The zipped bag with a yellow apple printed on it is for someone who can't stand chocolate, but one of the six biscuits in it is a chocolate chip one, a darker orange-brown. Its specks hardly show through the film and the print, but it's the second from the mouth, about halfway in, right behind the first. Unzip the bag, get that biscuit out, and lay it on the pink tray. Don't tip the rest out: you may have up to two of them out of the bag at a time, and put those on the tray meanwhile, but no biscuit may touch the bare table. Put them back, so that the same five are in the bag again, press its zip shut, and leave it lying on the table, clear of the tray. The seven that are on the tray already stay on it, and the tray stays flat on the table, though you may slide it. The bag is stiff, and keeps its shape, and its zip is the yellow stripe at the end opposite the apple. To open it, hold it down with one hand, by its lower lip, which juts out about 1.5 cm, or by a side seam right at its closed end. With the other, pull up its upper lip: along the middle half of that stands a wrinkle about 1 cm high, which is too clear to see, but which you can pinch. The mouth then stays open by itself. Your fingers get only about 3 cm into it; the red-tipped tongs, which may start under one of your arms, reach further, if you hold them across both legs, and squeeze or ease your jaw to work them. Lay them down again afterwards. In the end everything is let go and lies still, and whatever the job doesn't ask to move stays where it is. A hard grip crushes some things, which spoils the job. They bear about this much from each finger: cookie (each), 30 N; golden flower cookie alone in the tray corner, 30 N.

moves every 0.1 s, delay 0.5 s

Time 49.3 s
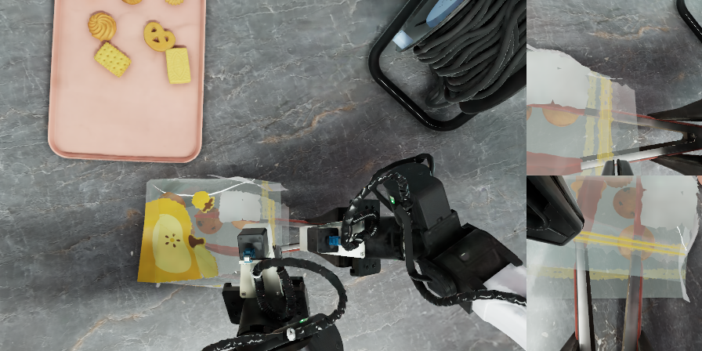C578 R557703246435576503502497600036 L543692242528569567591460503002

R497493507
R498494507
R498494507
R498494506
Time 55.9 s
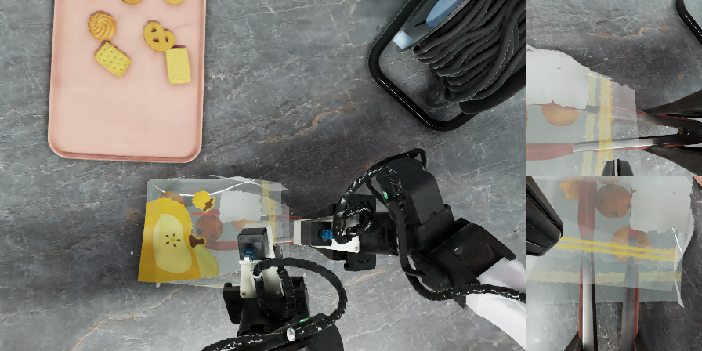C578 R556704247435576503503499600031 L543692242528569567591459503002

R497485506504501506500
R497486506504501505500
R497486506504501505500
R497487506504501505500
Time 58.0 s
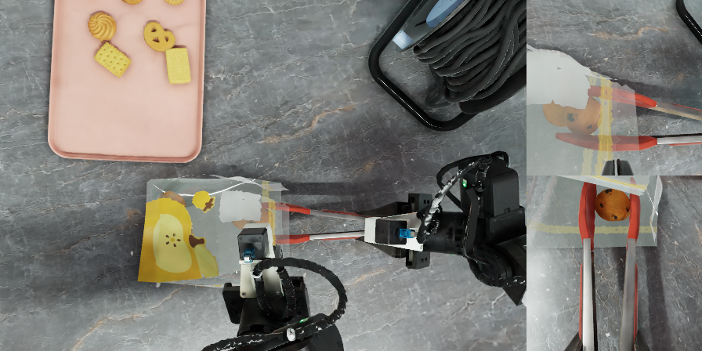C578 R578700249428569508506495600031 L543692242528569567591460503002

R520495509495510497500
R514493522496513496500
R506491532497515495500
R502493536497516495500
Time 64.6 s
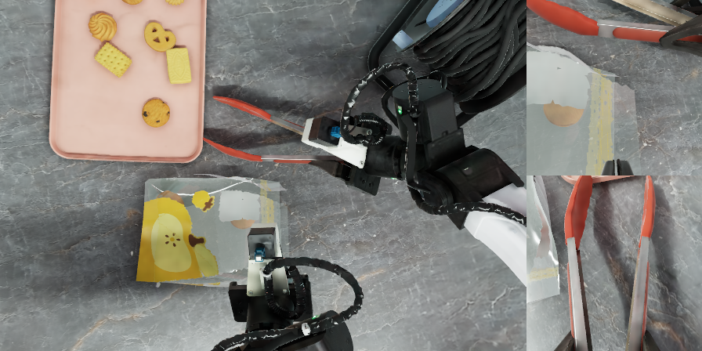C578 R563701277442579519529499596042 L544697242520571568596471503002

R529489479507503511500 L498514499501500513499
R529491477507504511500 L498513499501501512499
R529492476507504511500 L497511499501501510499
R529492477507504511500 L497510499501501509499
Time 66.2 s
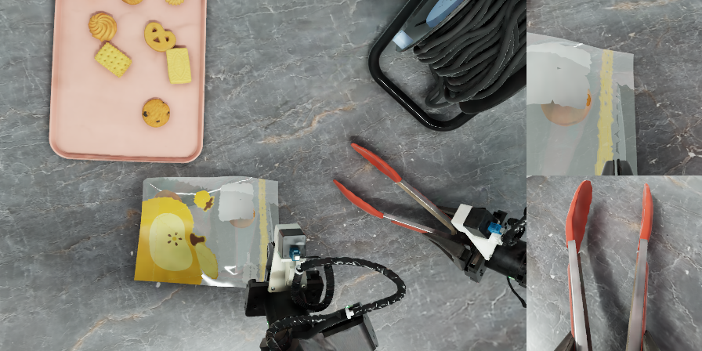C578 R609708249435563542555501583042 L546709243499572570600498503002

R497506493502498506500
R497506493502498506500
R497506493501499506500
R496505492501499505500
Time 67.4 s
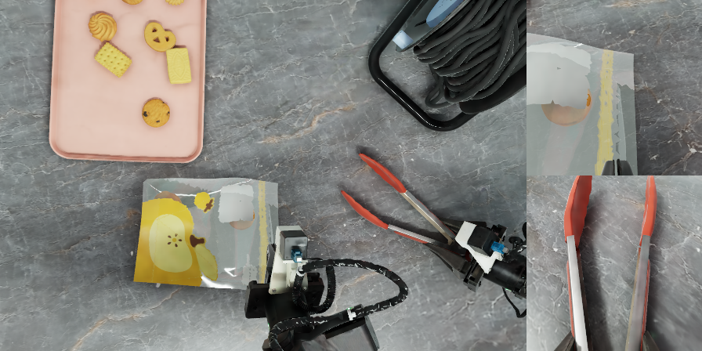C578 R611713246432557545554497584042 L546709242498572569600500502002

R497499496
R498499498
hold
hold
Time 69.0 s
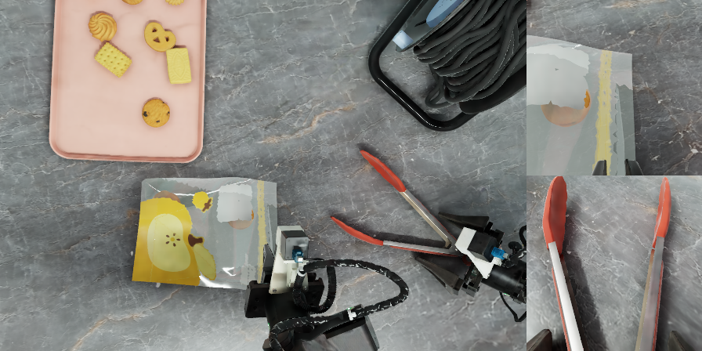C578 R610713244429555544553500585079 L545709242498572570600501502012

R500464498496500500500 L498453483501499497500
R500466496494500501500 L495455481
R500478495494500501500 L493469487
R500490495495499500500 L493480493
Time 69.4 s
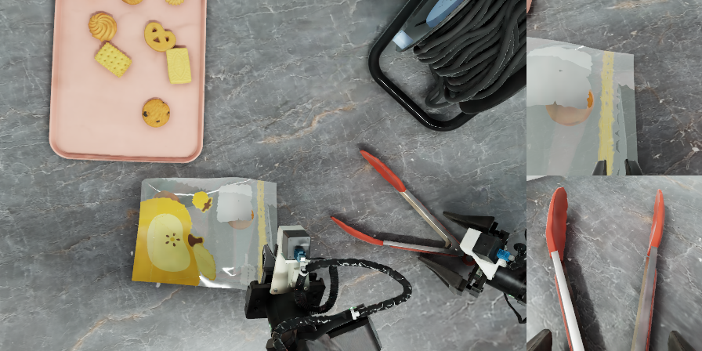C578 R610707245430554547553496585079 L545705242496573569600504501012

R500500495495500500500 L493490497
R501500497 L495492498
R502499500 L498491500501498498500
R502499501 L499491500501498497500
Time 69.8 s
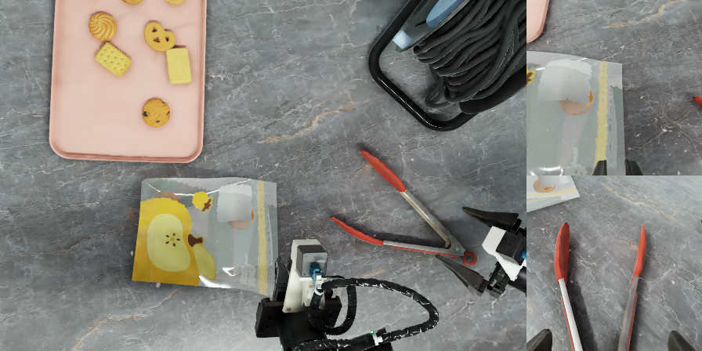C578 R610695246430553547553495584079 L547693237499572569600502500012

R502498503 L500491500501499497500
R502499503 L501492501501499497500
R502500502 L501494501
R501501501 L501498500
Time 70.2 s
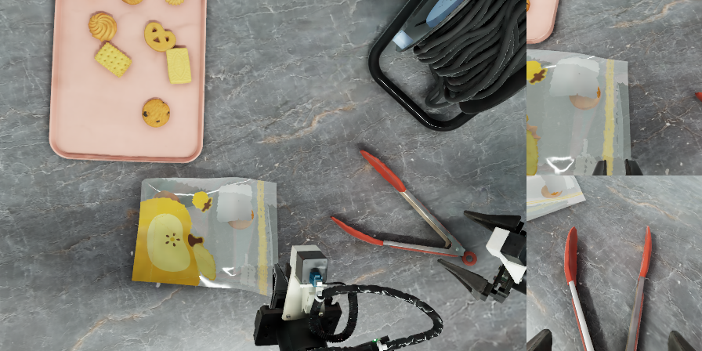C578 R610695244429554545553500585079 L545693236496573569600504501012

hold
hold
hold
hold
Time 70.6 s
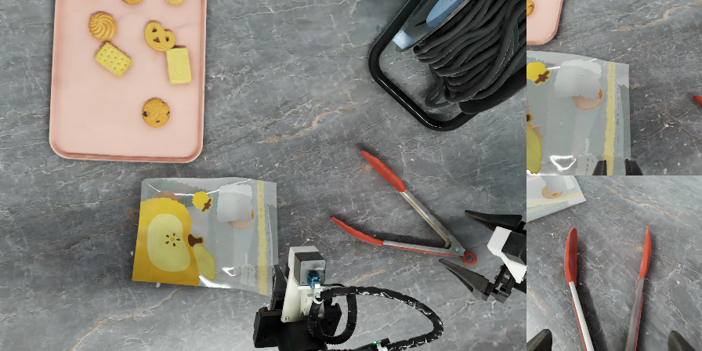C578 R610694245429555545553500585079 L545690236497572569600501502012

hold
hold
hold
hold
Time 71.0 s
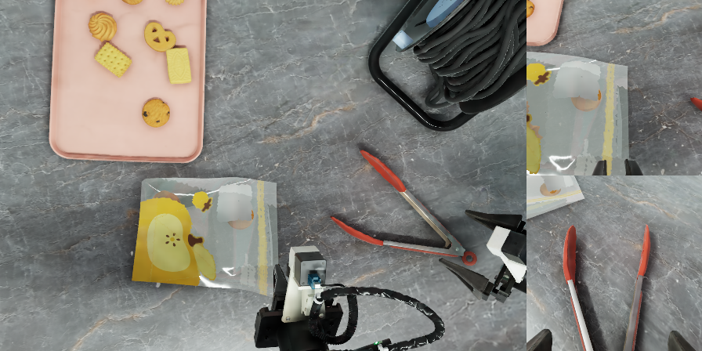C578 R610695245430555545553499585079 L545690236497572569600501503012

hold
hold
hold
hold
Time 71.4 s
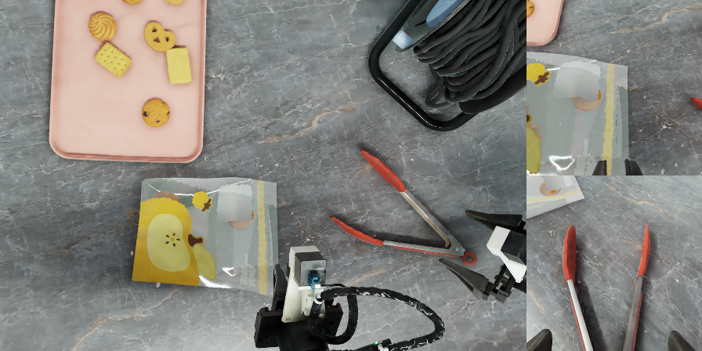C578 R610695245430555545553499585079 L545690236497572569600501503012

hold
hold
hold
hold
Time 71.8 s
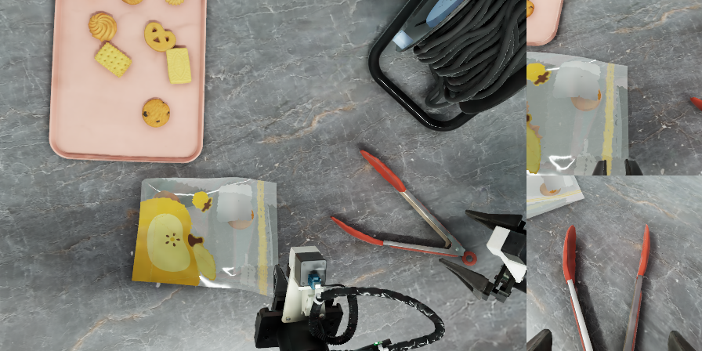C578 R610695245430555545553499585079 L545690236497572569600501503012

done
